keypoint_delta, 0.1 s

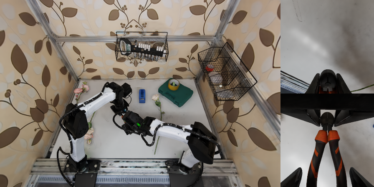R -81 765 365, -40 78 49, 77 -1 64, 77. L -140 763 439, -1 100 -1, 77 1 64, 25. Camera 899, -1 78 62, 100 2 0

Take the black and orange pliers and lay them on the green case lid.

R501502500497500497504499502 L500500500481500484519500516
